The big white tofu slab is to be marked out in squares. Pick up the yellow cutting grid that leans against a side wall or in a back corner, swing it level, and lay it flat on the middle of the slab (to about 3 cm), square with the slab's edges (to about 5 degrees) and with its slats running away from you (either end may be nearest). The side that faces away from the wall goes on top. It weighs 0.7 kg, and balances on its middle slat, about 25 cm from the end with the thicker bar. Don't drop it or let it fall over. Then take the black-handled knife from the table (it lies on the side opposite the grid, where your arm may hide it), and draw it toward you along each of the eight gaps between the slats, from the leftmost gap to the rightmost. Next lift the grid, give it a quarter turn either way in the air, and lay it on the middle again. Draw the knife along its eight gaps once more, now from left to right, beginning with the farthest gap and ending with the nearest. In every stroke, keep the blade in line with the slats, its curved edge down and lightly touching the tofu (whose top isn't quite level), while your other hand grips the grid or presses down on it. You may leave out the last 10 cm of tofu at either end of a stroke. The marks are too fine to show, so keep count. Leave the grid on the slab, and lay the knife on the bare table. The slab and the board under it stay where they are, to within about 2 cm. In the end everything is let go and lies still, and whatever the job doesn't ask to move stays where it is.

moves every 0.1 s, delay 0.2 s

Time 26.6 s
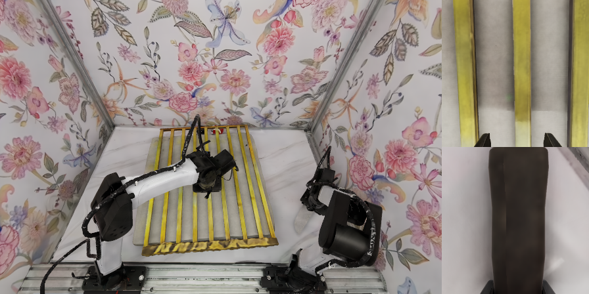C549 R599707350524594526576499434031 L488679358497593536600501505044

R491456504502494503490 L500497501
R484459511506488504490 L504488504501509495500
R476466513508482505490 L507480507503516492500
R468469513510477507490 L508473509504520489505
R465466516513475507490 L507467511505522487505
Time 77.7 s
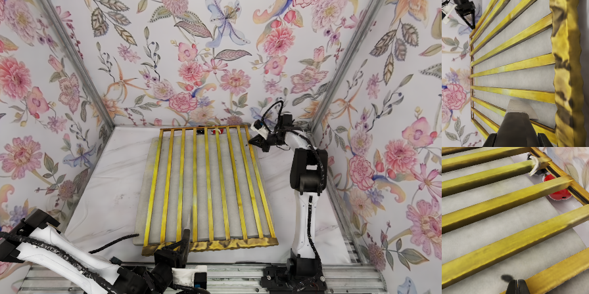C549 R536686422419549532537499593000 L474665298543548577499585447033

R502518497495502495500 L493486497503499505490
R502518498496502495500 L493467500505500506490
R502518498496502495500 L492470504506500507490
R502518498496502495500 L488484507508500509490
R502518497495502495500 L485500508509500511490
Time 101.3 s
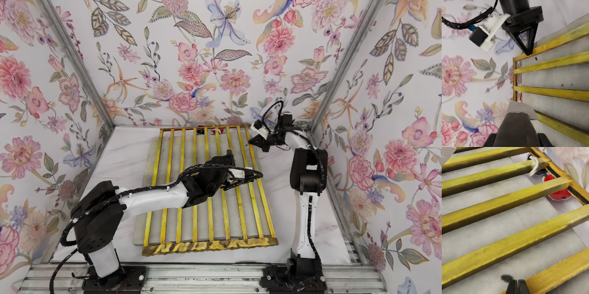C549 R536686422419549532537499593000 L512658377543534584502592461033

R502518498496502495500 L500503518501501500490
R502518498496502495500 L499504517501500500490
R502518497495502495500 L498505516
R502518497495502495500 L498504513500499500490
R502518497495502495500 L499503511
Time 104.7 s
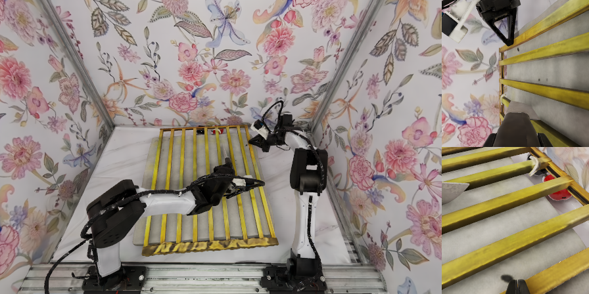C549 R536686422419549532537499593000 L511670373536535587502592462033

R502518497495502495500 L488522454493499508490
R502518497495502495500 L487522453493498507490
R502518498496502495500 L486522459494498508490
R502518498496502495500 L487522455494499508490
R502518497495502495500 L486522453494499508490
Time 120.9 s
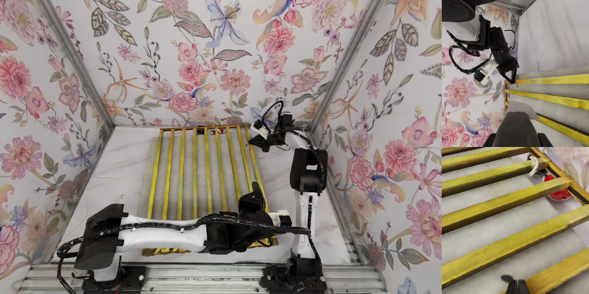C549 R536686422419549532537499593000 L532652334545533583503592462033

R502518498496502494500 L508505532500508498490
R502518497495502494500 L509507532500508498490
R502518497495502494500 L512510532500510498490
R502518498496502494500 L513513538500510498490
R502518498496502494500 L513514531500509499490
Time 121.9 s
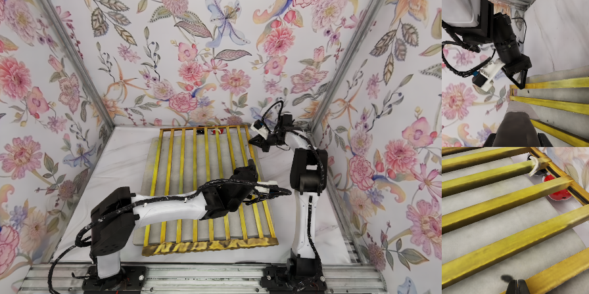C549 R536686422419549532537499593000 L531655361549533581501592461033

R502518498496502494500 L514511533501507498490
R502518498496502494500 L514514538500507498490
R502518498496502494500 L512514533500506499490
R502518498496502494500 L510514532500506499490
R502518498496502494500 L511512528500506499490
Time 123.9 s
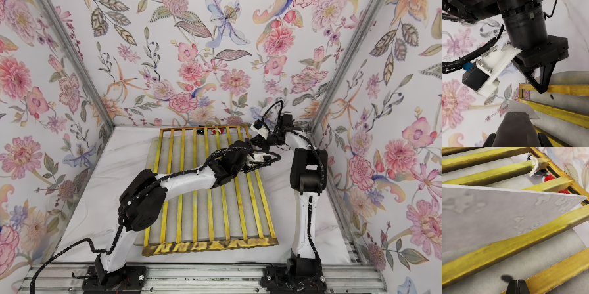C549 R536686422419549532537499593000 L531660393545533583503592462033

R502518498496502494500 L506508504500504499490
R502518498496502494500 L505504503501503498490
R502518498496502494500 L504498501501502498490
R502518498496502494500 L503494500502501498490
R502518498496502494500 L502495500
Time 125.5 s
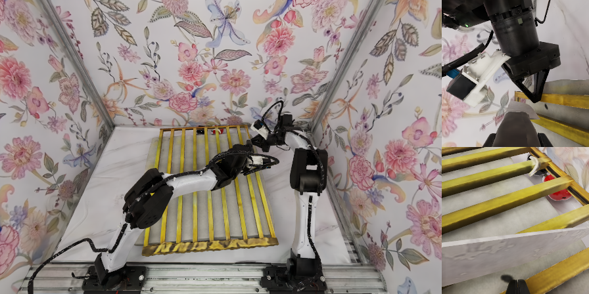C549 R536686422419549532537499593000 L533668394549532581503593462033

R502518498496502494500 L498515467496502500490
R502518498496502494500 L497514459495502501490
R502518498496502494500 L497514455494503502490
R502518498496502494500 L496513455494503502490
R502518498496502494500 L494514457494502502490
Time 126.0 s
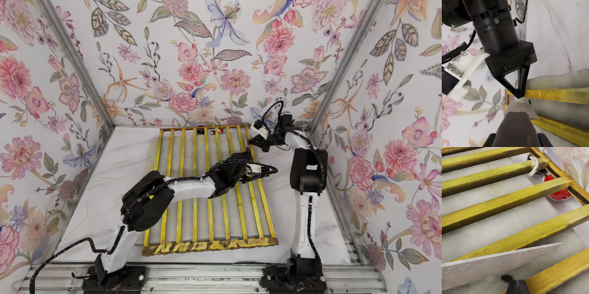C549 R536686422419549532537499593000 L532671387550530581504593463033

R502518498496502494500 L493514458494501502490
R502518498496502494500 L493514459494501503490
R502518498496502494500 L493514459494501503490
R502518498496502494500 L492514458494501503490
R502518498496502494500 L491516458494500504490
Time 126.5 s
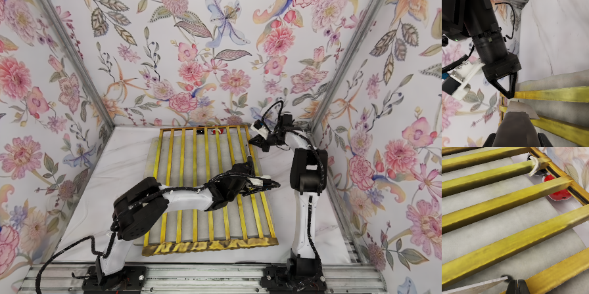C549 R536686422419549532537499593000 L532671374553530579504593463033

R502518498496502494500 L490518457494500505490
R502518498496502494500 L490519458493499506490
R502518498496502494500 L488521458493499507490
R502518498495502494500 L488522459493499508490
R502518498496502494500 L487522459493498508490
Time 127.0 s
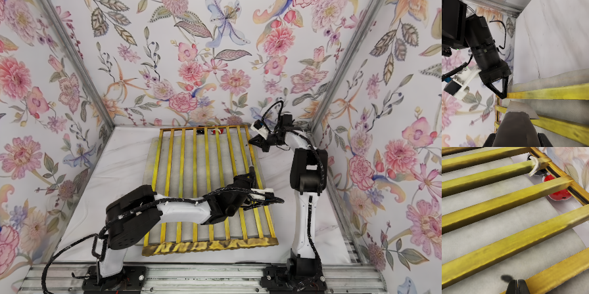C549 R536686422419549532537499593000 L533670360554530578504592462033

R502518498496502494500 L487521460493498508490
R502518498496502494500 L487521460494498508490
R502518498496502494500 L488519461494498507490
R502518498496502494500 L489517461495498506490
R502518498496502494500 L490517462494498506490
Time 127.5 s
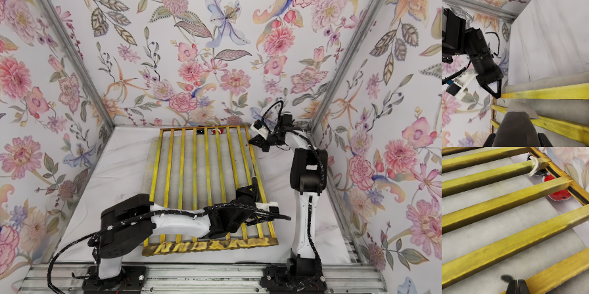C549 R536686422419549532537499593000 L534670347554531578504592461033

R502518498496502494500 L490517462495497507490
R502518498496502494500 L490519462495497508490
R502518498496502494500 L490521462494497508490
R502518498496502494500 L491522462494498509490
R502518498496502494500 L492523462494498509490
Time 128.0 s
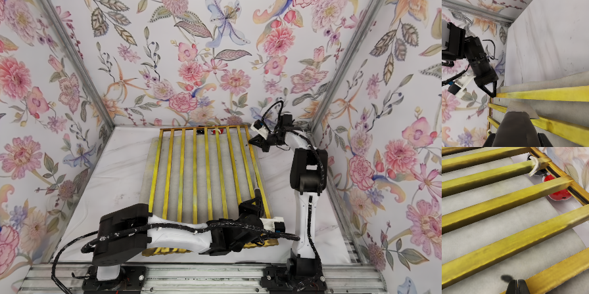C549 R536686422419549532537499593000 L535670334553531579505592460033

R502518498496502494500 L492524463494498509490
R502518497495502494500 L492524463494498509490
R502518498495502494500 L492524465494498509490
R502518498496502494500 L493525466495497510490
R502518498496502494500 L493526468496497510490
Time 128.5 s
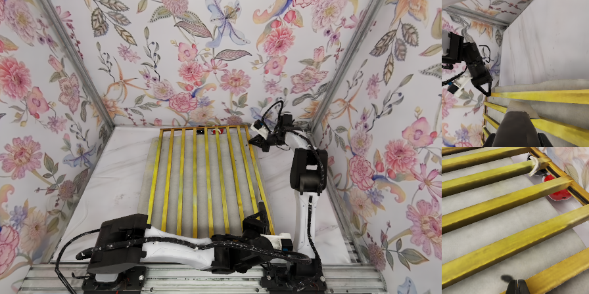C549 R536686422419549532537499593000 L537669320552533578506590457033

R502518498496502494500 L492527469496496510490
R502518498496502494500 L491526470496496510490
R502518498496502494500 L491526471496496510490
R502518498496502494500 L492525471496497510490
R502518498496502494500 L492524472496497510490
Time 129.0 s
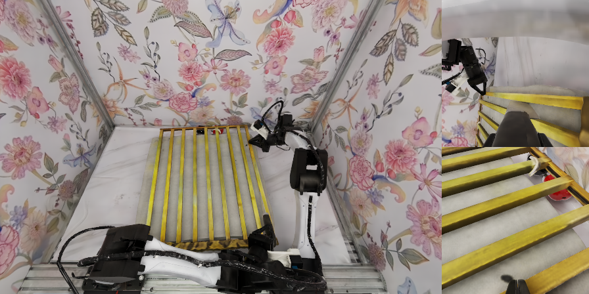C549 R536686422419549532537499593000 L540667309550535579508589455033

R502518498496502494500 L493524475496498509490
R502518498496502494500 L493524478496499509490
R502518498496502494500 L493514485498499506490
R502518498496502494500 L494503489499500503490
R502518498496502494500 L493483495501499503490
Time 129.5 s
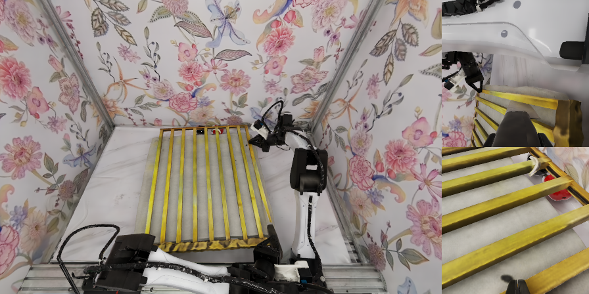C549 R536686422419549532537499593000 L542666300548537580510588453033

R502518498496502494500 L494463498502498503490
R502518498496502494500 L493465499503498503490
R502518498496502494500 L492476500503498503490
R502518497495502494500 L486495501503498506490
R502518497495502494500 L484501501503498507490
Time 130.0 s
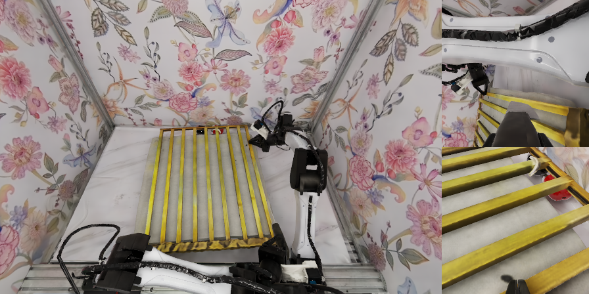C549 R536686422419549532537499593000 L544658299549537579513587452033

R502518498496502494500 L485500501503498506490
R502518498496502494500 L486499501503498505490
R502518498496502494500 L487498501503498504490
R502518498496502494500 L489497501502498503490
R502518498496502494500 L492496502
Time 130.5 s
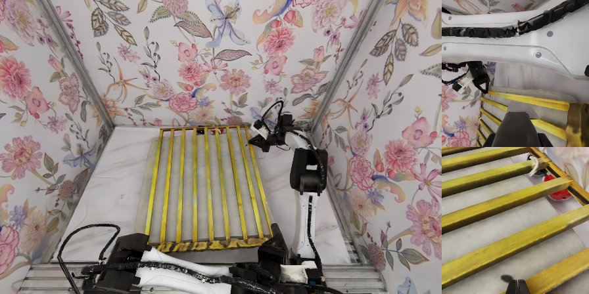C549 R536686422419549532537499593000 L543658299548538579509588453033

R502518498496502494500 L495497502
R502518498496502494500 L498499501
R502518498496502494500
R502518498496502494500
R502518498496502494500
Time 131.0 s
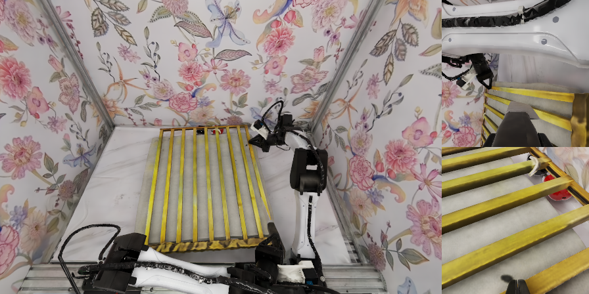C549 R536686422419549532537499593000 L541657299546537581508589454033

R502518498496502494500
R502511498497501496500 L499499500500501501490
R501503499499501497500 L497497501501501502490
R501486500503501498500 L500488500500501500490
R500469501507500499500 L504479499499502498490
R497456491508498499514 L500467502496505491490
R494443481510496500507 L496455505494507484490
R490438469509492500508 L484456508492510479490
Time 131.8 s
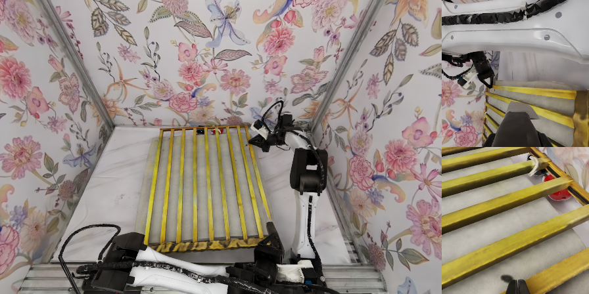C549 R536685422419549532537499593003 L540655299546537581508589454033

R486437463510489501500 L478463514491511477490
R485445467510489502500 L485477513493510481490
R483453464508488503507 L487486511493512482490
R483457463506488503507 L487490508492514482490
R484457464506488503500 L483493508492515483490
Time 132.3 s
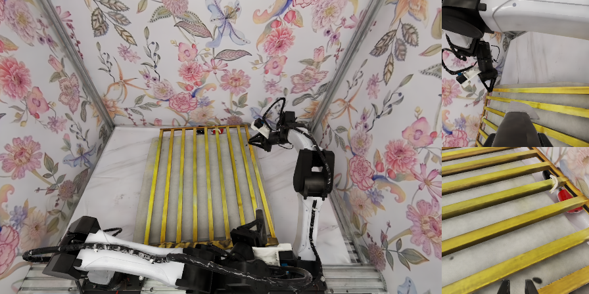C549 R534675413417549528531498595012 L528642305558533575522582447033

R482453461507488504508 L480488510491515481490
R481450458508487505508 L481485509491516479490
R482452459508488505500 L484488506492516482490
R482452458508488505507 L484490506491516482490
R481454455507488505507 L484490506490517482490
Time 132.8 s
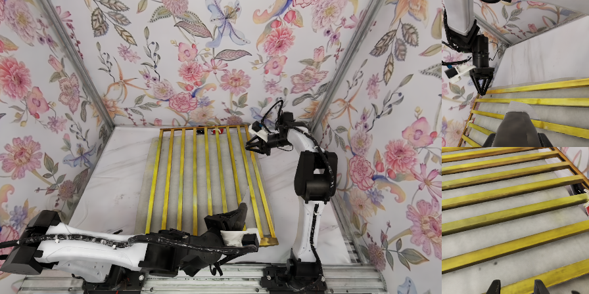C549 R528669400414548517519499598024 L511643313571529564530571436033

R482457458507489505500 L485492505491516483490
R482456456507488506508 L485491506490516483490
R482456454507488506508 L486489505488516482490
R484458457506489506500 L489490504489515483490
R484458454506489506507 L489488504489516482490
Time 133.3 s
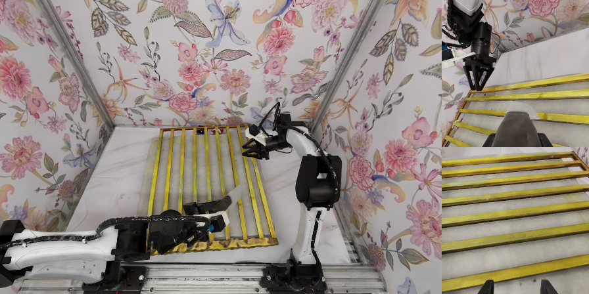C549 R523663388412546508508499600036 L499643320579525556534559427033

R484457452506489506507 L491486504489517481490
R485460455505490506500 L493486503490516483490
R484459454505490506508 L494485503490517482490
R483460453505489506508 L495485504489518482490
R484464455504490506500 L495487504490517484490
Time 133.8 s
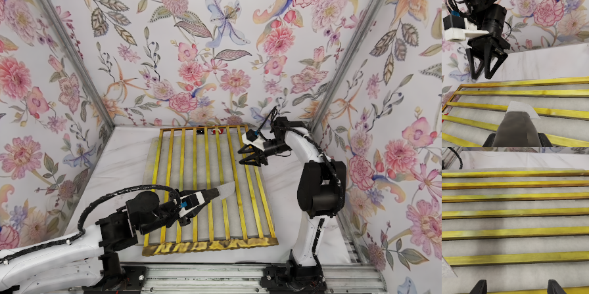C549 R518656374410544498496498600047 L489643328585520549538541417033

R480465454504489507508 L497487504490518485490
R479469455504489507507 L500486501491520486490
R479471458504490507500 L501488502492519488490
R485472468504493506500 L504491497495517491490
R487475474504494506505 L507492496496515493490
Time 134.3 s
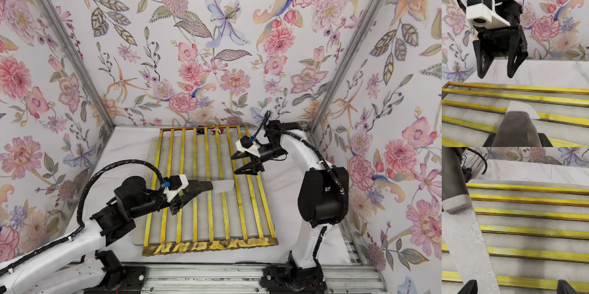C549 R510651361410542486484498599059 L482643336590515541538521410033

R488477478504495506505 L508493499497512494490
R487480478504494506500 L506495504497509495490
R487479480505495506500 L505493505498508496490
R489478483506496506500 L505490504500507496490
R492477485506497506500 L506487502502507496490
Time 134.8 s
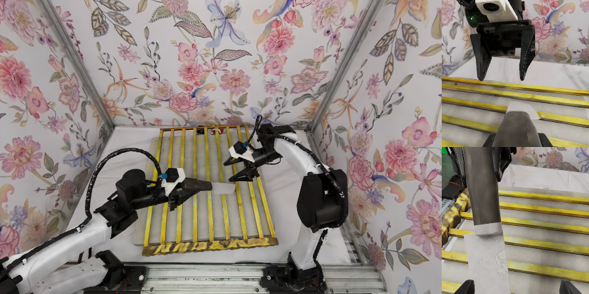C549 R505651354411541478476500597064 L481646339593517534533508406033

R493477487505497506500 L506485503503506496490
R493477487504498506500 L506485505504505496490
R493478487504497506500 L505485507504504496490
R493479487504498506500 L505485507504504497490
R495478489504498506500 L505483505505505496490
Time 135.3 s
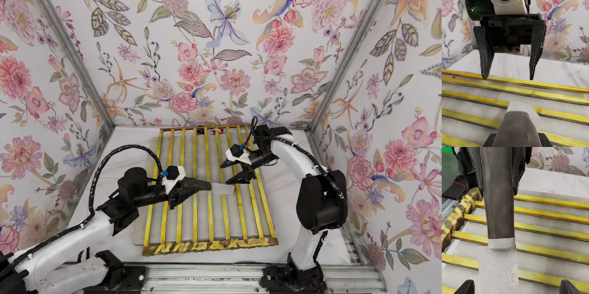C549 R502651352412540476473498596064 L481648341592519533533504406033

R497478490504499506500 L506482503505505496490
R498477491504499506500 L506483501505505496490
R498477491504499506500 L507483500505506496490
R498477491504499505500 L507483500505506496490
R498477491505499505500 L507483500505506496490
R498480492504499505500 L505485500505505497490
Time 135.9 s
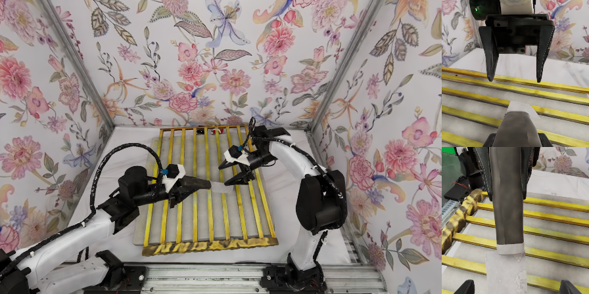C549 R501651351412539475472498596064 L481648342592519534534504406033

R499485494503500504500 L504489499504504497490
R500494498 L502494499503503499490
L501499499
R500503501
R500503501
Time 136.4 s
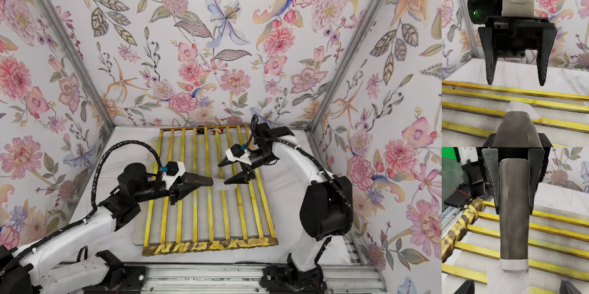C549 R501645348410536476471492595064 L482644342594514530530506405033

R500503501
R500503501
R500502501
hold
hold
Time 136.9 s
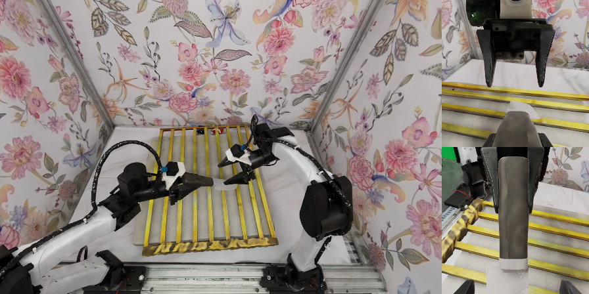C549 R501645348410536476472492596064 L482644342594514530529507405033

hold
R497502499
R493504497
R484507493500501499500
R479507492
R481503495503501499500
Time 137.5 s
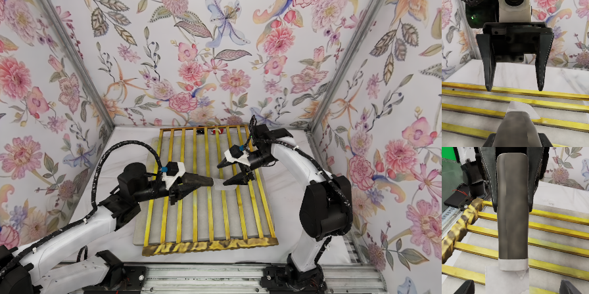C549 R499647348410536476472494596064 L482644342594514530529508405033

R484501501504502499494
R487503504504503499494
R488505503503503499500
R489504502504502499500
R490502504504502499500
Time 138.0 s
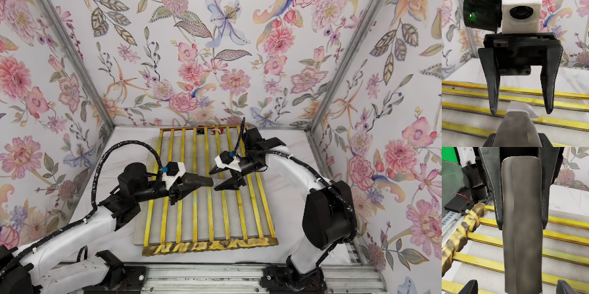C549 R492650344410536474471496596058 L482644342594515530529507405033

R491501504504502499500
R492502503504502499500
R492502502504502499500
R494501502504502499500
R497499504504502499500
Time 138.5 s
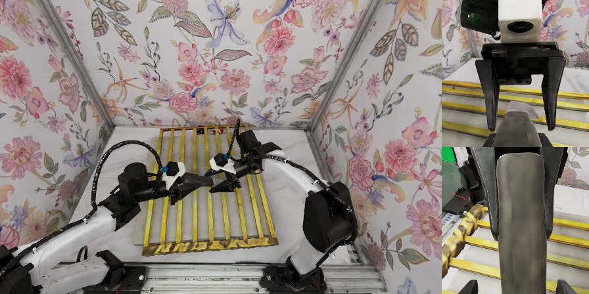C549 R488652343410536475471496596058 L482644342594515530530507405033

R499498505505502499500
R500498504504501499500
R500498504504501499500
R500498504504501499500
R500498503504501500500
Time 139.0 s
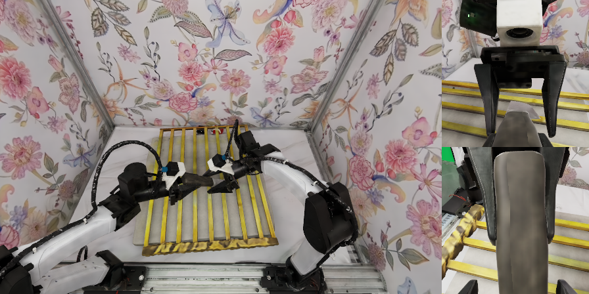C549 R488652343410536475472496596058 L482644342594515530530507405033

R500497503504501500500
R499497502
hold
hold
hold
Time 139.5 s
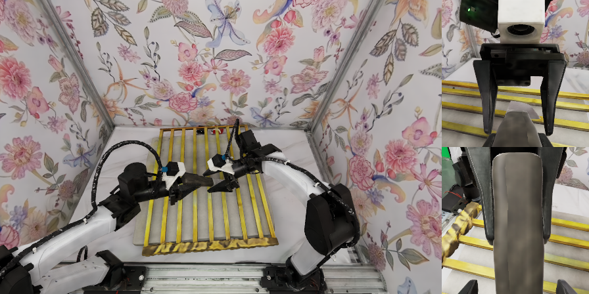C549 R488651344410538478473493596058 L482644342594515530530507405033

hold
R500500499499500500460
R500500500499500500460
R500500500499500500461
R500501500499500500470
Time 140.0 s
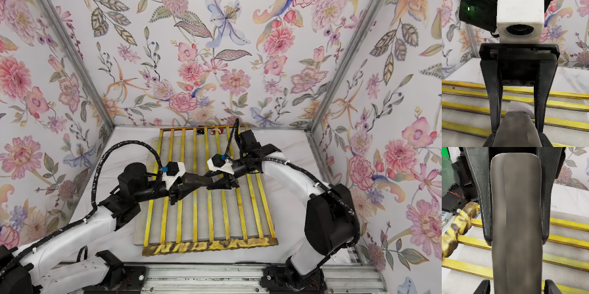C549 R487651344410538478473492596036 L482644342594515530530507405033

R500500500499500500470
R500500500499500500470
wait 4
L500499500500500499523
L500499500500500499523
L500499500500500500520
hold
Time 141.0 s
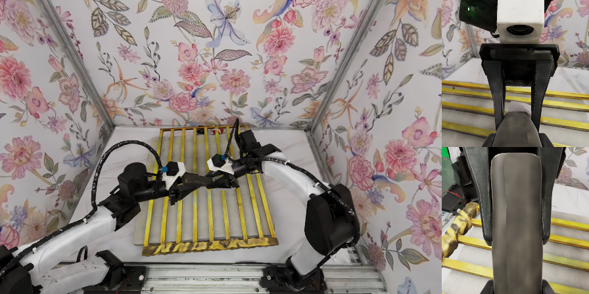C549 R488651344410538478473494596031 L482643342594514530530508405054

L500503499
L500505499
L492504496
L484503493
R501499502502500501490 L471501489498500501509
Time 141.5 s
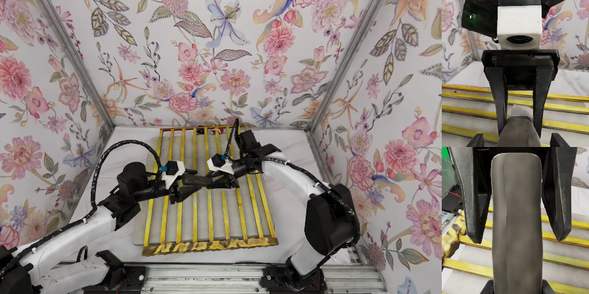C549 R488652344410538478473494596031 L482642342594513531530508405054

R501498504502501500490 L464505484497501502509
R501497505 L468513482495502503505
R507492513505506500490 L483524490487500508500
R513486522507510499490 L497532499481496511500
R517484528508514498490 L504534508476492512500
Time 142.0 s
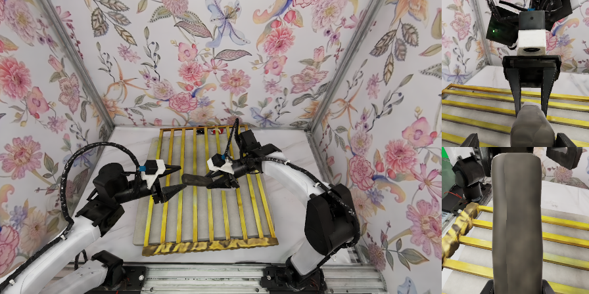C549 R487651344410538478474493596031 L469636340593510537535511407063

R518480530510515498490 L505530514476487512500
R517477529511515499490 L505529516476484511500
R516478529511515499490 L503529518475482511500
R517479529511516501490 L502528519476480510500
R519479530512516502490 L502528520476479510500
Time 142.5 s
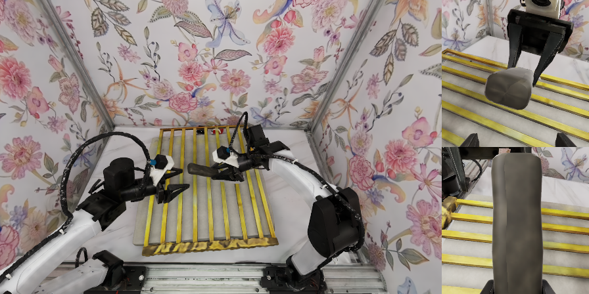C549 R493649353410542493487489599031 L471643344586529541544495411063

R522479528512517503490 L502530520477479511495
R525483525511517504490 L501530520477479512495
R527487523510518504490 L501530519478479513500
R527487522510519503490 L501530516479479514500
R527486521510519502490 L502531512480479514500
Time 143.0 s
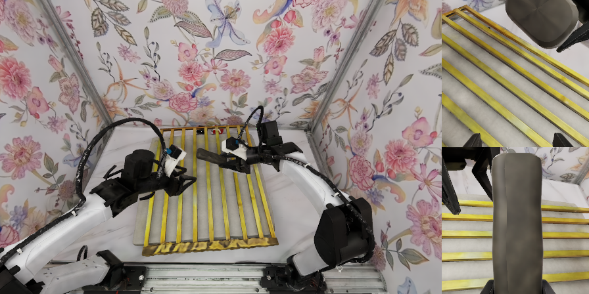C549 R501644362410540516508479598031 L475650353570552550566480428058

R526485520510519501490 L503532510480479515500
R524485519509519499490 L503532507480478515500
R523487519508520497490 L503531505480478516500
R521488518507520496490 L502531501481477516495
R521489518505520494490 L501530499482476516495
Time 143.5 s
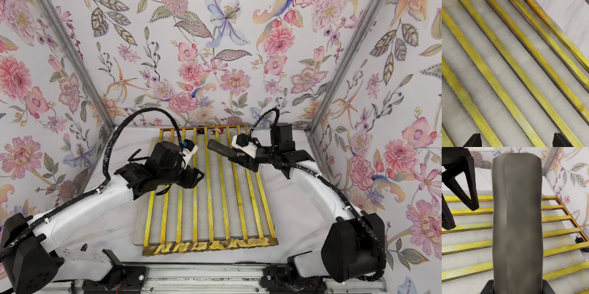C549 R509641367414538534525474593031 L480656358552570550582477447058

R521489520505520494490 L501530495483475516500
R520486521505519493490 L501530494483474516500
R519479520507517494490 L500530493485475515500
R517474519510515496490 L497528492486477514500
R515476517510513497490 L493526491488480513500
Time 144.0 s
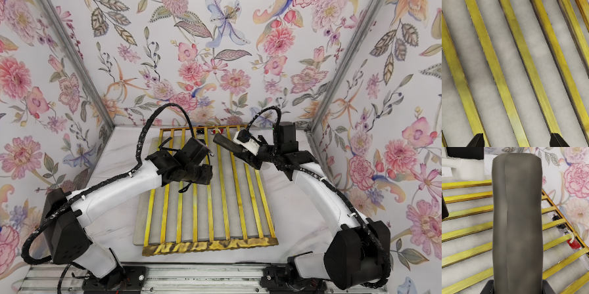C549 R514640372426545550540470587031 L487661360530584546595481473054

R512480512508510498490 L490521492491486512500
R511478511509508499490 L491520492492489511500
R510476510509507501490 L492520492492490511500
R510476510509506501490 L495521493491491511500
R510475510510506501490 L496522492491491511500
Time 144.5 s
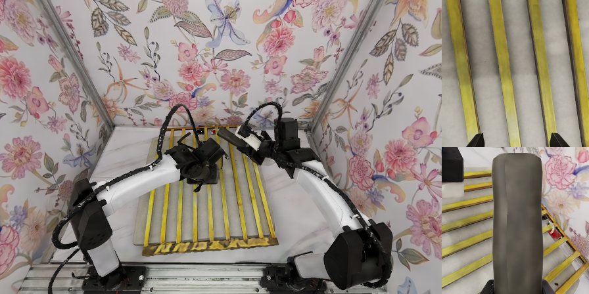C549 R517638376433546558547466582031 L488665360515590541599486494054

R509475509510505502490 L494521492491492511500
R509477508509505502490 L493519491492493511500
R508478507509504502490 L491517491494495510500
R507478506509504501490 L490515491495497509500
R506478506509504501490 L490514491496499509500
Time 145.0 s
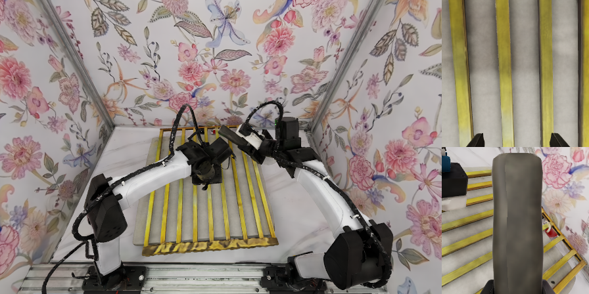C549 R518637377434546559548465581031 L491668360508593536599490503054

R506478506509504501490 L491514493496499508500
R506479505508503501490 L492513493497499508500
R504484505507502501490 L493512494497500507500
R502491503504501501490 L495508496498500505500
R500498502 L496503498
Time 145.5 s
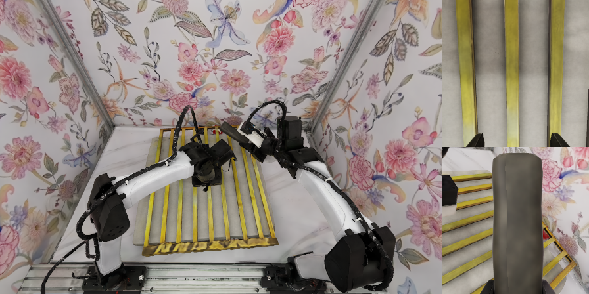C549 R520633378435542563550461577031 L489670358504594534600494505054

R500503500 L498501500
R500504500
R500504500
R500504500
R500504500
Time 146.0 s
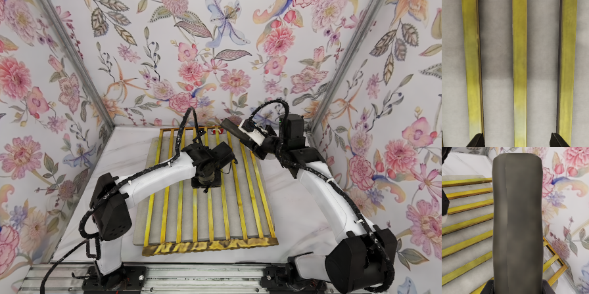C549 R520631378435539565551459576031 L488672358500595532600498506054

R500504500
R500504500
R500504500
R500503500
R499503499
R499503499
R499503499
R499503499
R499503499
R499503499
R499503500
R500503500
R500503499 L501506503500500499495
R499503499 L501511506501500499495
R500503500 L502522510500500500494
L501530510
L498530509499500501500
L496527509
L496521508
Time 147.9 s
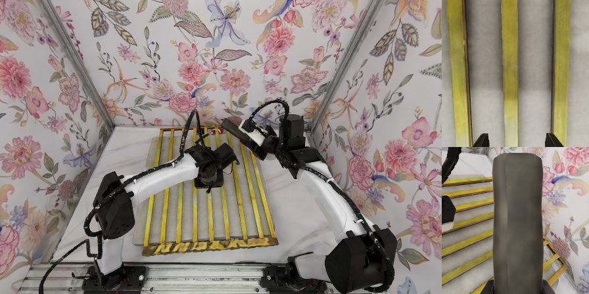C549 R520631378435540565551459576031 L490676360501594534600497506046

L497518508
L497518506
L495516504
L495515503
L494515503
